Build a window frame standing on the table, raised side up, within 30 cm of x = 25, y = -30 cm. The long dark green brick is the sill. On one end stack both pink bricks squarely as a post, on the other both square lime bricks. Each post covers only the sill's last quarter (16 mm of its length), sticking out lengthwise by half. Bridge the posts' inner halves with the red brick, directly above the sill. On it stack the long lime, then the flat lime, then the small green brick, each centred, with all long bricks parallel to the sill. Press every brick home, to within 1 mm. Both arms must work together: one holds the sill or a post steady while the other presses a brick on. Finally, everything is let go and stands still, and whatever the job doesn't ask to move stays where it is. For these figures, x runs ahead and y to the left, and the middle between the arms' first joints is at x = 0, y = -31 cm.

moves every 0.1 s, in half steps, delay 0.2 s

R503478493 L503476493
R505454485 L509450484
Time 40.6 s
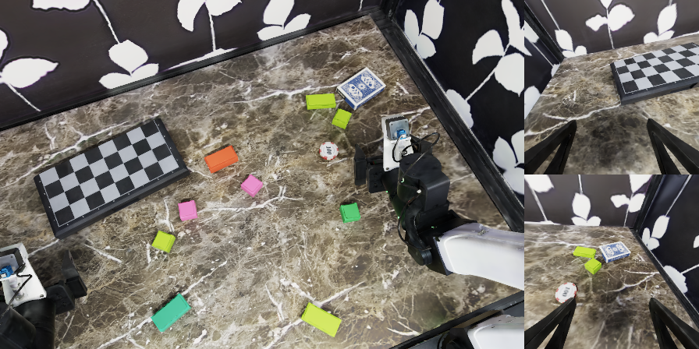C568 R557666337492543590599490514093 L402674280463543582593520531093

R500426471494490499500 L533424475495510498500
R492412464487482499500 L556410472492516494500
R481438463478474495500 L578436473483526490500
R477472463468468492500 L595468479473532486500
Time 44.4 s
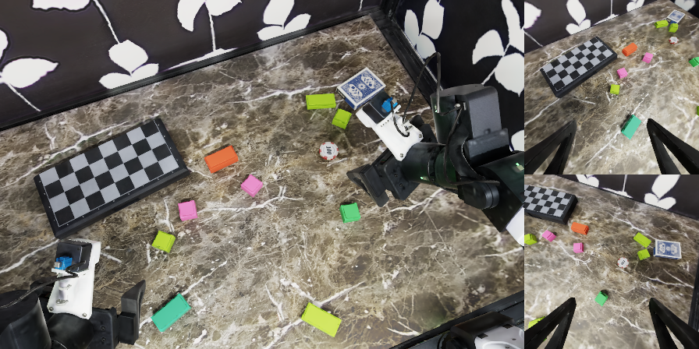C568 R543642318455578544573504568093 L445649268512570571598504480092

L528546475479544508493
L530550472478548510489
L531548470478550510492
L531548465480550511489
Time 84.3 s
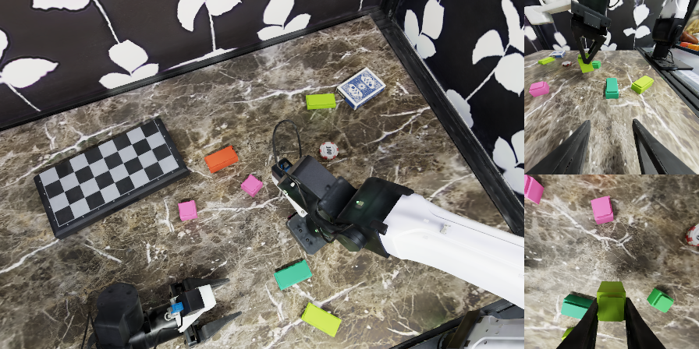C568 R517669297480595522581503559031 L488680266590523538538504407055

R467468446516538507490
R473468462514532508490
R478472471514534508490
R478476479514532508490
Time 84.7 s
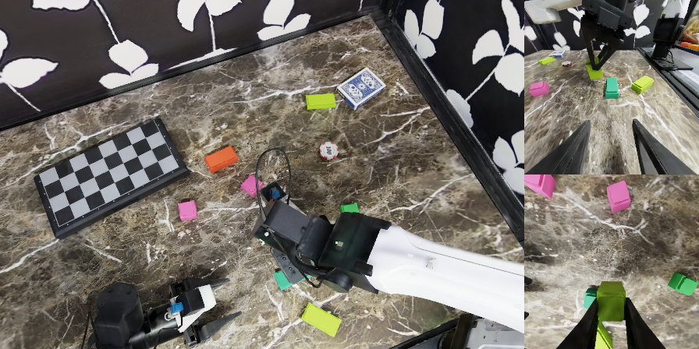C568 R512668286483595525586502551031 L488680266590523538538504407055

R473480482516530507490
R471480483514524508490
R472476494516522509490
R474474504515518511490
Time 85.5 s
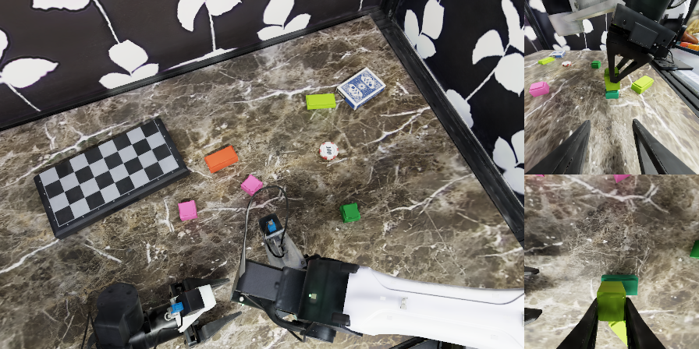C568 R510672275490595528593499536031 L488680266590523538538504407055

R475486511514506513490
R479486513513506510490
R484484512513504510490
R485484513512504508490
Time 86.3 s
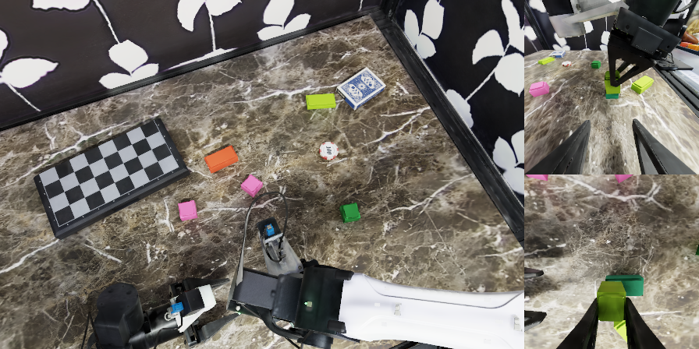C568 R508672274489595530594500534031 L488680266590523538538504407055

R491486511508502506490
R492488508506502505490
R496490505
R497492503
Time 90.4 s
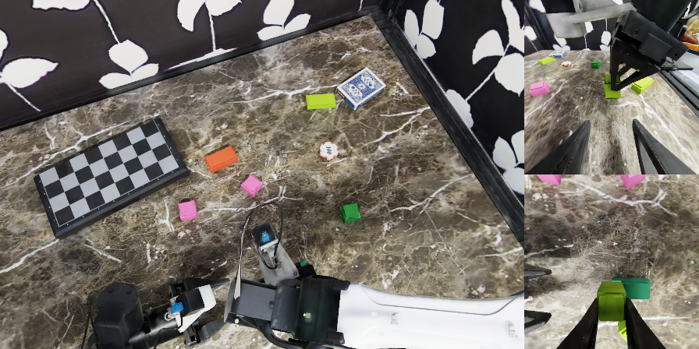C568 R506673273485593534593501537031 L488680266590523538538504407055

R507512494495502496490
R503506497498504499490
R502502501
R499498502500504500490
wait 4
R499498502500502500514
R499498502500502500512
R499498502500502500509
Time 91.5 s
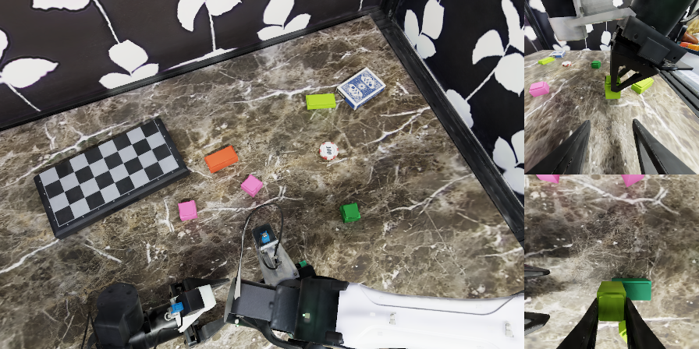C568 R506674273486593534593501536032 L488680266590523538538504407055

R497494501
R497494503
R497494503
R497466501
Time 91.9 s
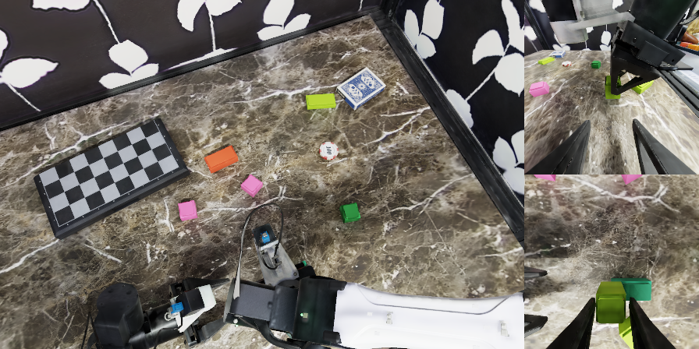C568 R506674273486593534594501535042 L488680266590523538538504407055

R497438501
R483416523
R476408544501502503500
R467430560502504501500
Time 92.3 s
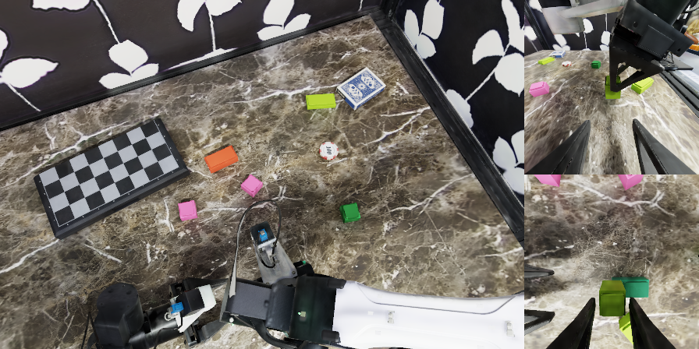C568 R505670273487593534594500535042 L488680266590523538538504407055

R467462569500506496500
R466494566498504490500
R476508549497500488500
R465508544499500493500
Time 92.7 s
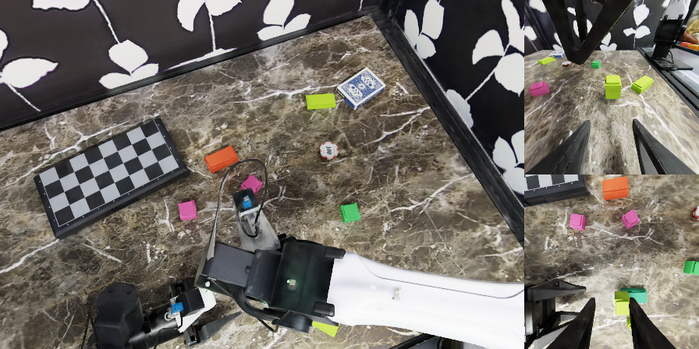C568 R496657283483592536595505531042 L488680266590523538538504407055

R453506542500502496500
R437510549499506497500
R450514543499506497500
R455518543499506497508
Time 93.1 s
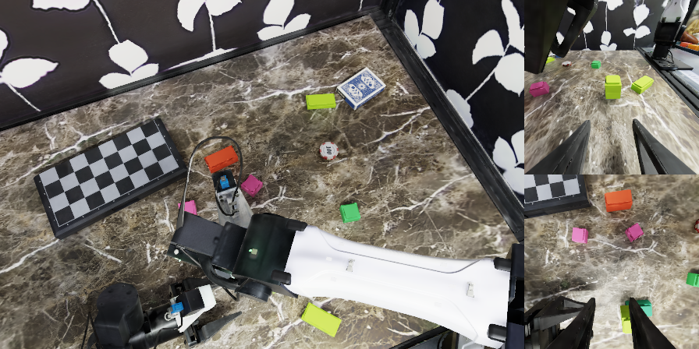C568 R488658290487592536596502529042 L488680266590523538538504407055

R453520542499508497508
R437520549501510498500
R449520541499510497500
R456526540500510496500
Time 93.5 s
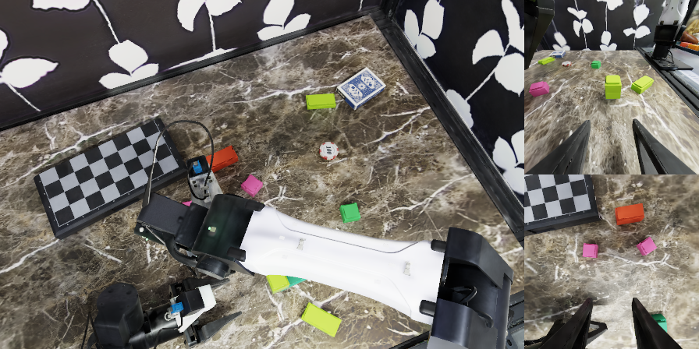C568 R478659296487592537596503527050 L488680266590523538538504407055

R462526540501512494500
R462526542500512496500
R470526539501510494500
R489524530501508492500
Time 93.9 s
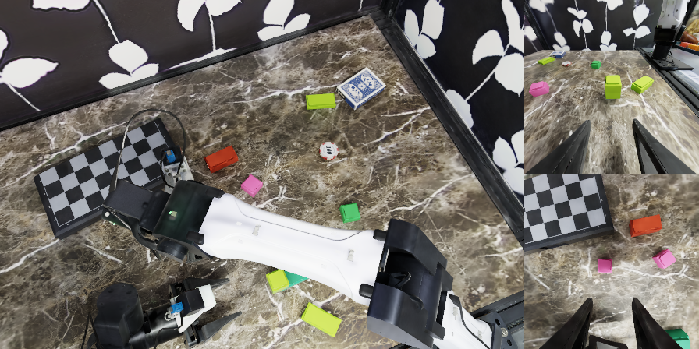C568 R467662302487592537597504523050 L488680266590523538538504407055

R501528522501508492500
R510532517501506492500
R511534516501506494500
R508534517502504495500
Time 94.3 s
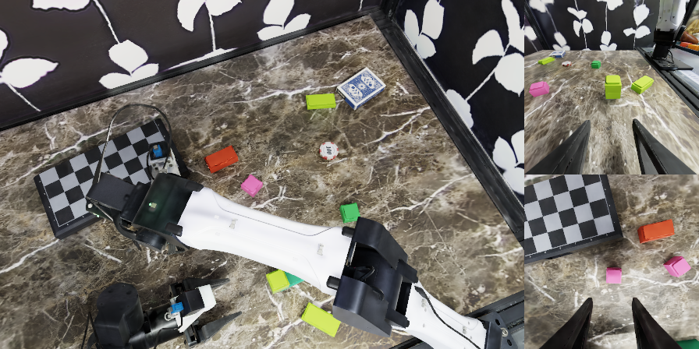C568 R462665304489592537598503520050 L488680266590523538538504407055

R507534518502504496500
R507538518503504497500
R507542518502504495500
R508542517502504495500
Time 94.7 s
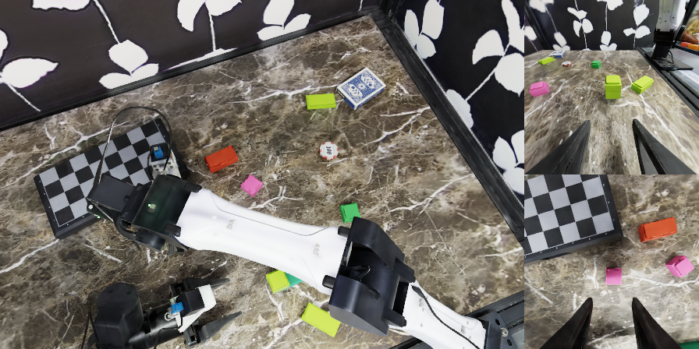C568 R462667305490592537598503520050 L488680266590523538538504407055

R507532518502504496500
R508524517
R508522517
R511522516502504496500
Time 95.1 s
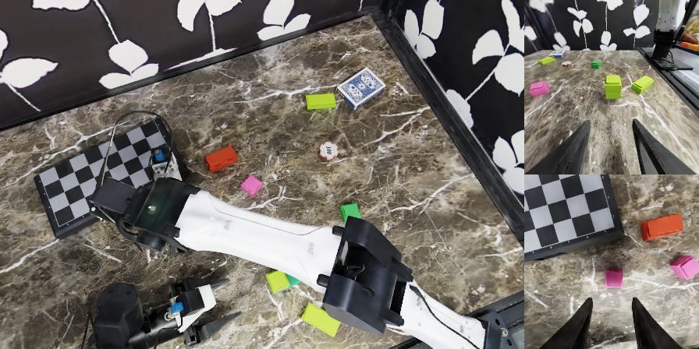C568 R462669305490592537598503520050 L488680266590523538538504407055

R511522516502504495500
R511522516502504495500
R510520513
R508516508
R505508504
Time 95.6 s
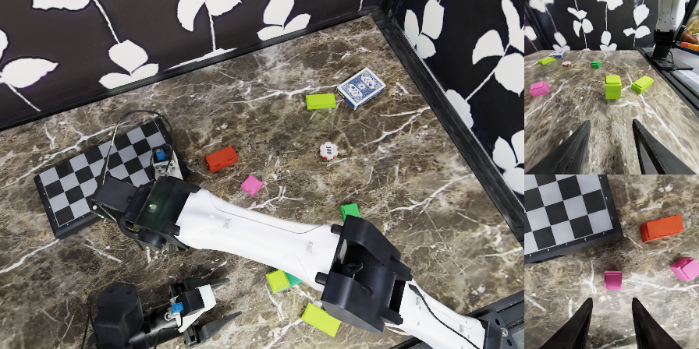C568 R462671306491592537598502519050 L488680266590523538538504407055

R502500501
hold
hold
hold
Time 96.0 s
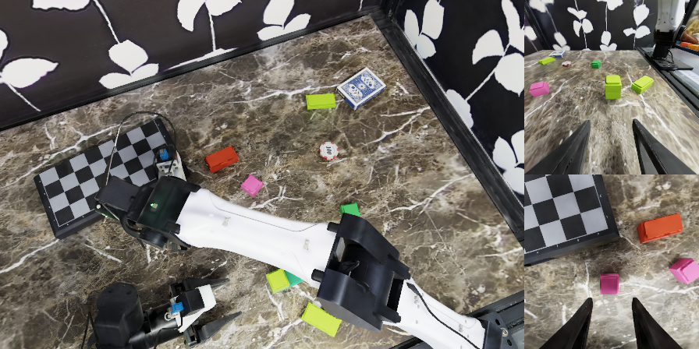C568 R463672307493592538598500518050 L488680266590523538538504407055

R494510504 L526502510503500493500
R490522507 L550504516506498487500
R490522507 L547506517505498489500
R490528509 L546498525508494488500
R490524509 L538482537512490488500
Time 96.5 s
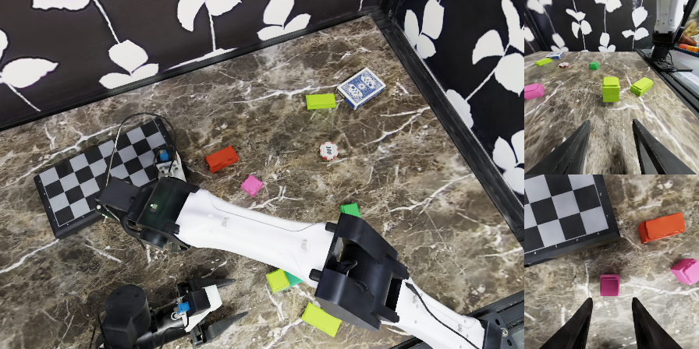C568 R463674307493592538598500518050 L493682265591521536536502407055

R490522509 L538488537512490488500
R493518506 L531494525506492492500
R498524505 L523494521505492494500
R498526504 L519494522503494497500
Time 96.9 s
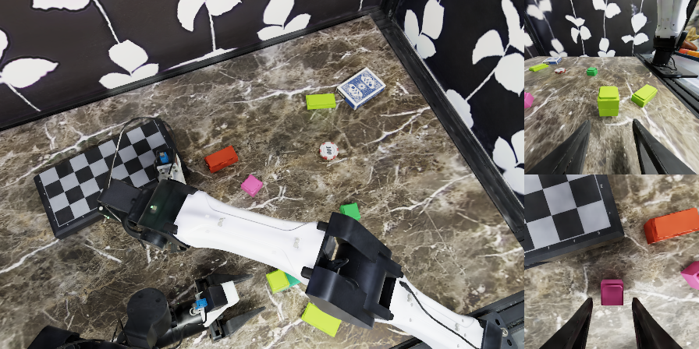C568 R462678308493592538598500517050 L500681268592516537537504407055

R500528504 L520500520502494496500
R498524504 L515506515
R499514502 L514510513
R497508501 L514508513
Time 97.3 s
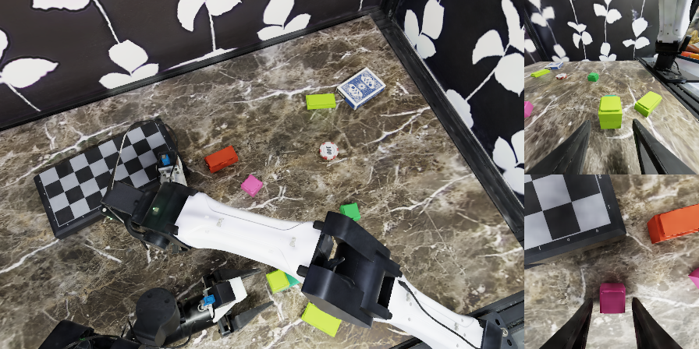C568 R461681309493592538599501517050 L503680270591513539538505408055

R500504500 L518506514
R500504500 L518508514
R500504500 L510510511
L505512509
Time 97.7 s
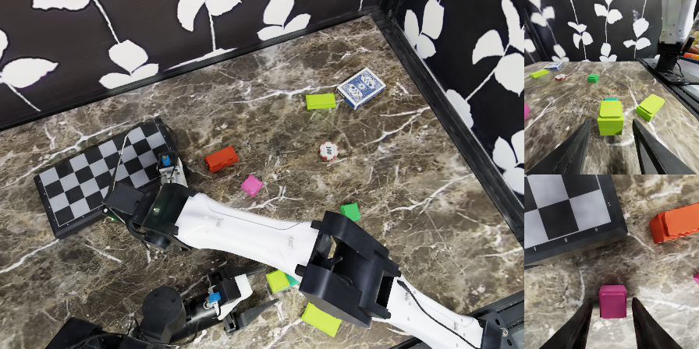C568 R461682309493592538599501517050 L505679271591512539539505408055

L502512505497496501482
L502512505497496501482
L502512505497498501490
L502512505
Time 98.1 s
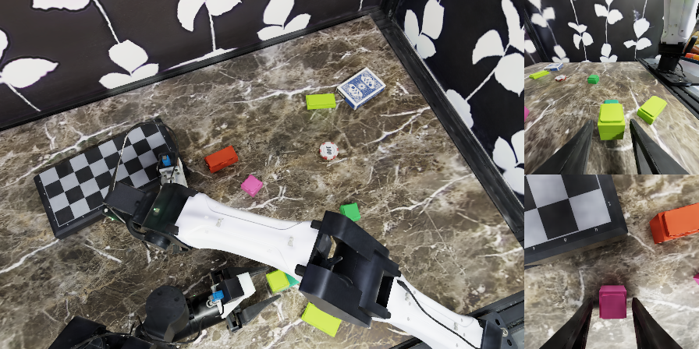C568 R461682309493592538598501517050 L506679272591512539539505408044

L503510503
L501506503
L502502501500498500492
L500500500500500500492
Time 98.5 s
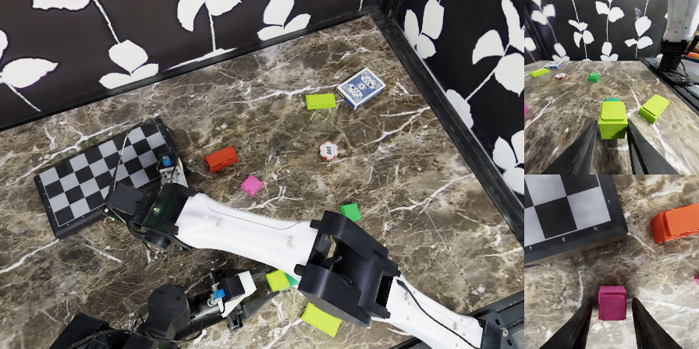C568 R461683309493592538598500518050 L506681272591513540540504408039

L500498500500500500495
hold
hold
hold
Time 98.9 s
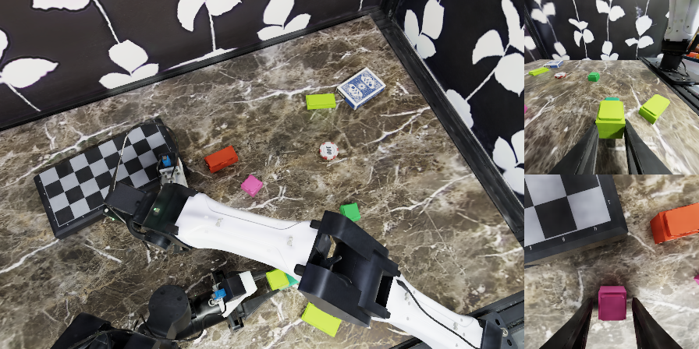C568 R461683309493592538598500518050 L506681272591513540540504408032

L500498500500500500492
L500498500500500500492
L500498500500500500492
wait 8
R500498500499500502470
R500498500499500502470
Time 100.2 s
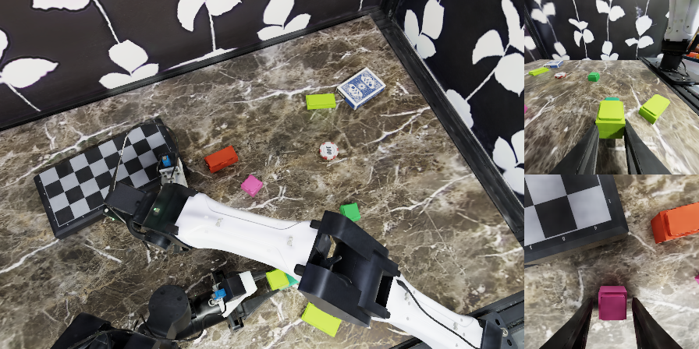C568 R461683309493592538598500518050 L506681272591513540540504408031

R500498500500500500483
R502498501500500500489
R502500501500500500489
R502500501500500500489
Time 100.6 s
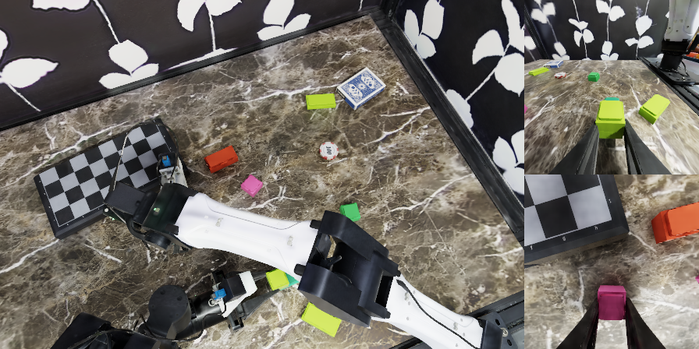C568 R461683309493592538598501518031 L506681272591513540540504408031

R500470500
R500442500
R514416502502492501490
R531404505502484501490
R563424506501470498490
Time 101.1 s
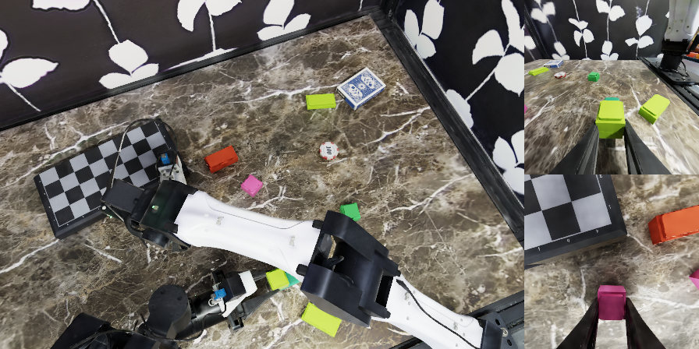C568 R461679309492592538598501518031 L506681272591513540540504408031

R578430513501460503490
R552442512503466508490
R538450517505460513490
R534460513507454514490
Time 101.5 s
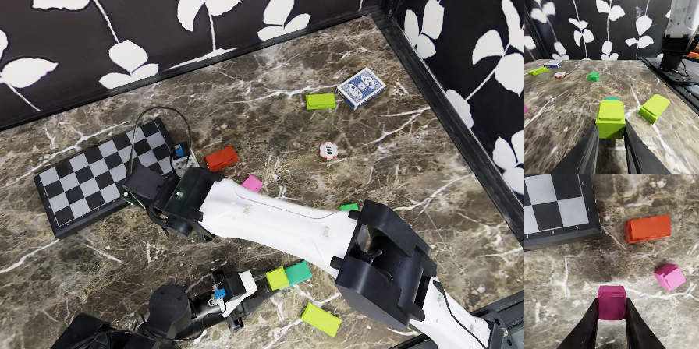C568 R473674310493594534596496529031 L506681272591513540540504408031

R528470501504462511490
R533464504506458511490
R534460508506454516490
R557468499505448513490
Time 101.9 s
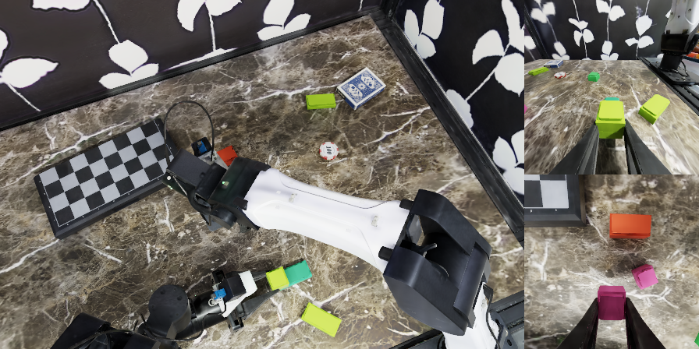C568 R482673311487594531590498545031 L506681272591513540540504408031

R555466498505448513490
R531466499507456514490
R515474500507460514490
R509484504508466512490
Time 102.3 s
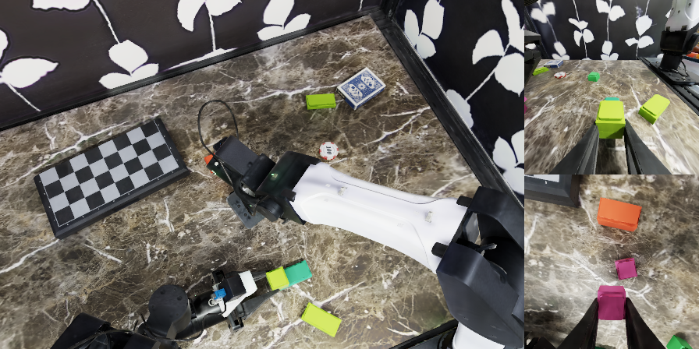C568 R495672311480594526579500561031 L506681272591513540540504408031

R512492503506470511490
R508488506507476510490
R497484507506482511490
R487480510506488511490
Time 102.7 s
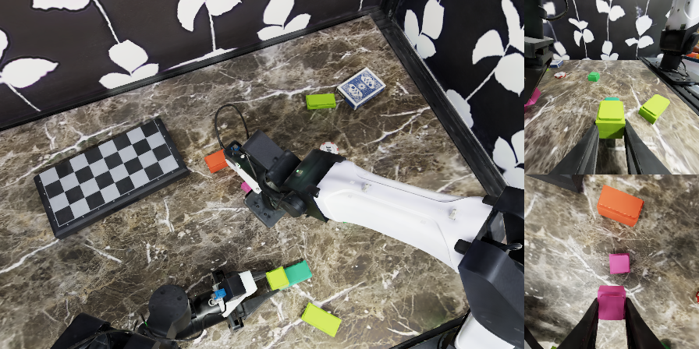C568 R500674312476594523570500571031 L506681272591513540540504408031

R487484510506492511490
R489490510505494509490
R491496511505496509490
R491500509503496508490
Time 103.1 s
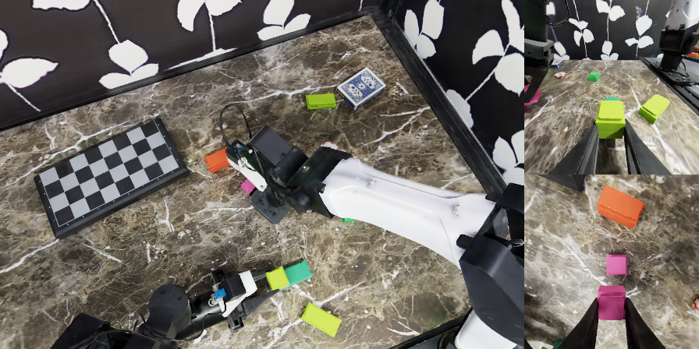C568 R500674313473593523566501575031 L506681272591513540540504408031

R492500503502496505490
R492500499
R493500497
R493500497
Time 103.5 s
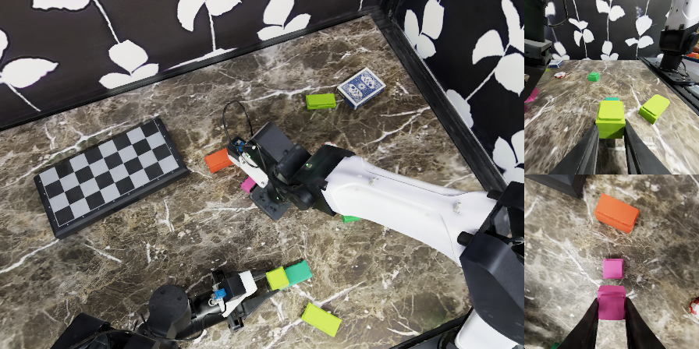C568 R500674315471593525566501575031 L506681272591513540540504408031

R493500497
R493500497
R495502496
R497502497
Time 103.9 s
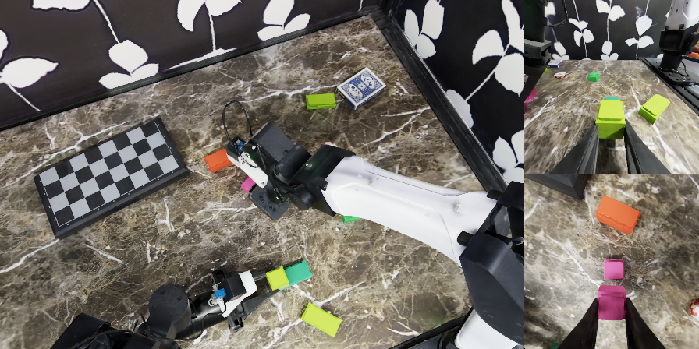C568 R499674315470592524565501576031 L506681272591513540540504408031

hold
hold
hold
R489496510
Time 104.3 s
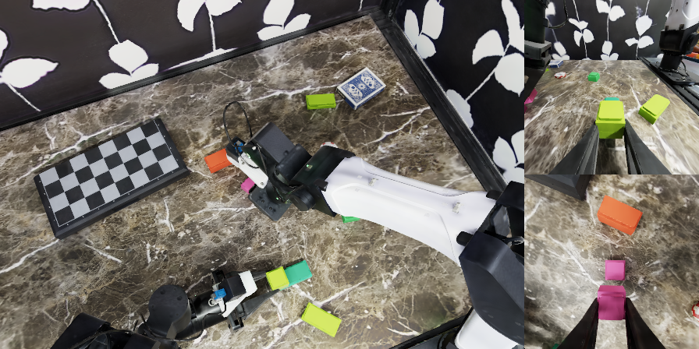C568 R499674315470592524565502576031 L506681272591513540540504408031

R479492522
R479490523
R476488524
R482492521
R482494521
R483498519
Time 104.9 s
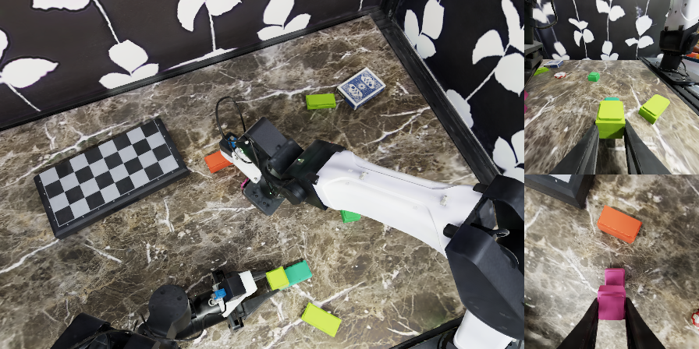C568 R496674317469592524565501576031 L506681272591513540540504408031

R488496517
R492500514
R495504511
R495506511
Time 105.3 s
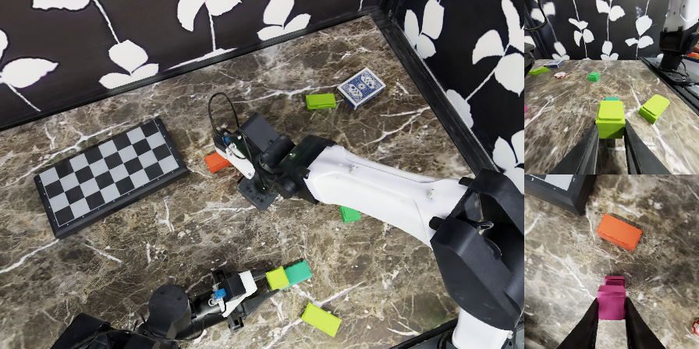C568 R494675319469592524565501576031 L506681272591513540540504408031

R495502511
R494498513
R494492513
R494492513
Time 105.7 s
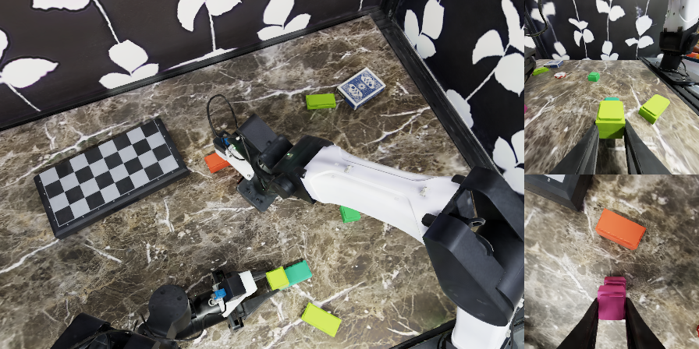C568 R494677319471593523565502576031 L506681272591513540540504408031

R494492513
R494492513
R495492511
R495494506
R497496503
hold
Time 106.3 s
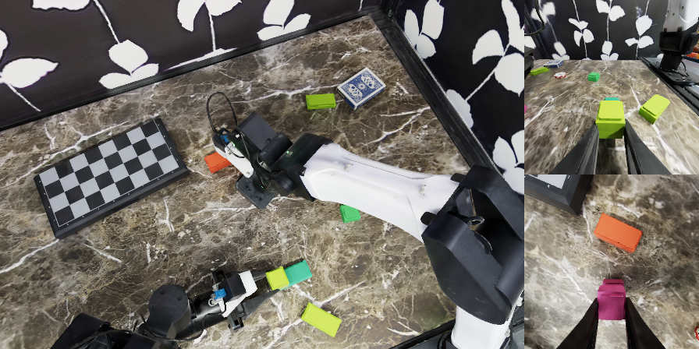C568 R493676321470592524565502576031 L506681272591513540540504408031

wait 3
R502502501500498500490
R504504502
R504504502
R504502502
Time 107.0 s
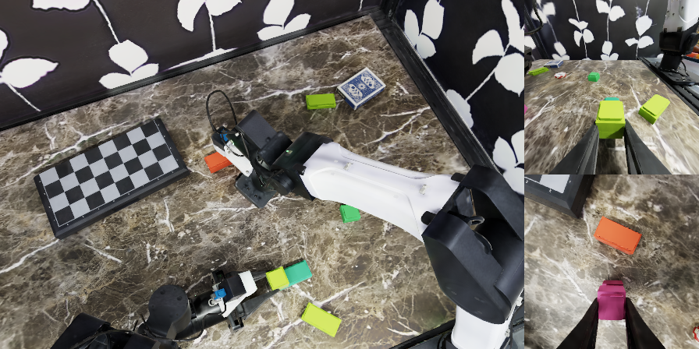C568 R493676321470592524565501576031 L506681272591513540540504408030

R503504499
R503504499
R503504499
R503504497
R503504497
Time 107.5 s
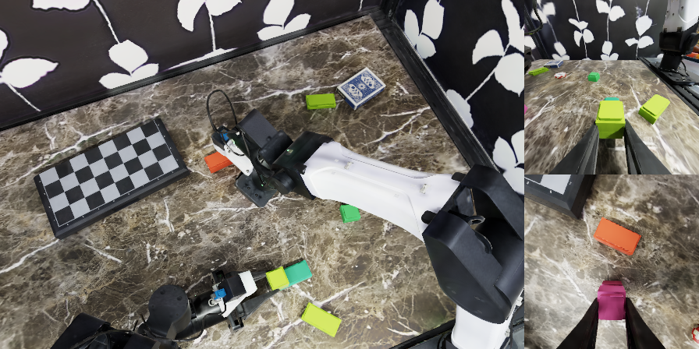C568 R493676321469592524564501577031 L506681272591513540540504408030

R503504497
R503504497
R503504497
R503504497
R503504497
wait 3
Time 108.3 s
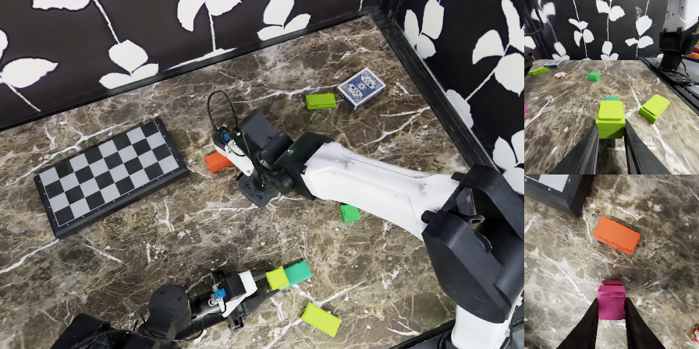C568 R493676321469592524564502577031 L506681272591513540540504408030

hold
R500502500498498499490
R502506501
R503510499
R501512498
R502516495497500497490
R504518495495500496490
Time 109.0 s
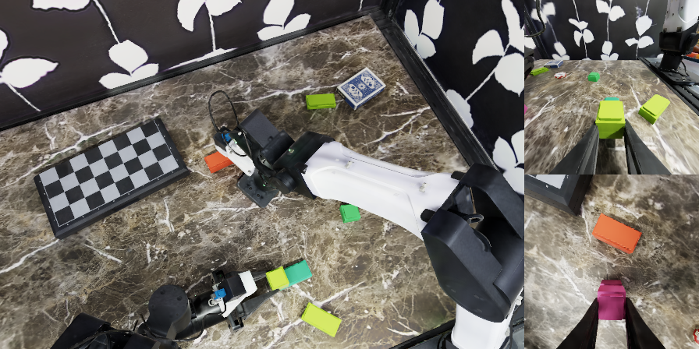C568 R494677321469592523564502577031 L506681272591513540540504408030

R511532490492500492490
R516542483490500489490
R522554479487500485490
R528566475486500483490
R528560475486500483490
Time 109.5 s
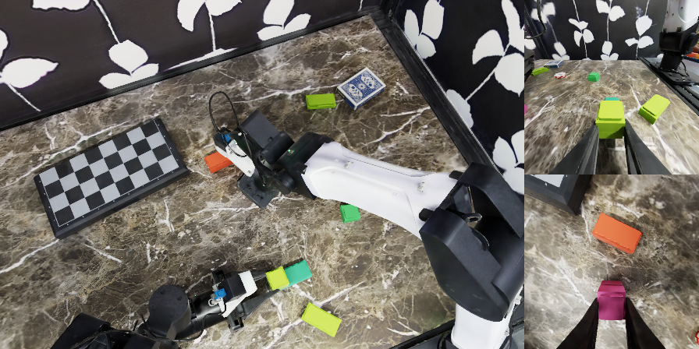C568 R493678321469592523564502577031 L506681272591513540540504408030

R529558474486500483490
R529558474486500483490
R529558474486500483490
R522542479489500486490
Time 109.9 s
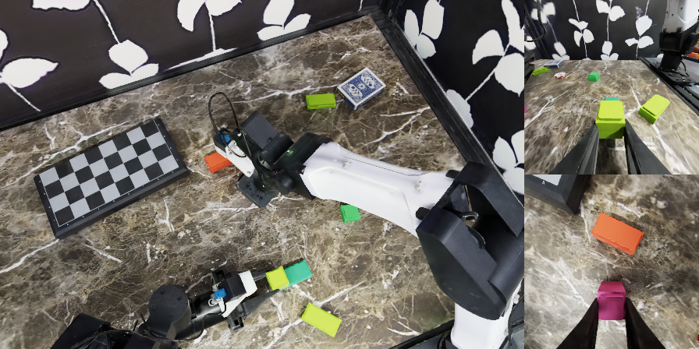C568 R493678321469592523564502577031 L506681272591513540540504408030

R515528485491500490490
R511516490494500493490
R504502495497500497490
R504504495
R504504495
R505504494
R505504494
R505504494
R504504495
R504504495
R504504495
R504504495
R502504496
R501504498
R501504498
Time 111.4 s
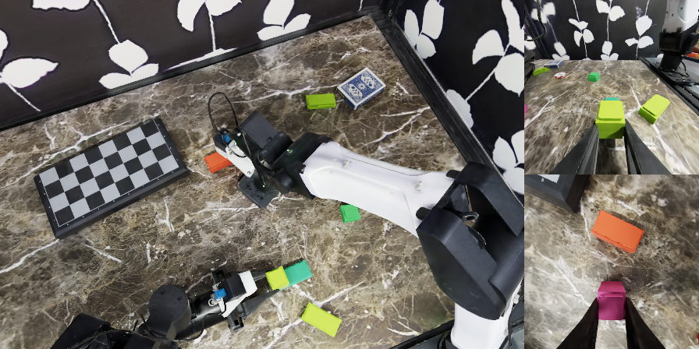C568 R493678321470593522564502577031 L506681272591513540540504408030

R501504498
R501504498
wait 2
R503504499
hold
R503504499
R503472499
R503442499
R513416480500508500490
R519396467505516504490
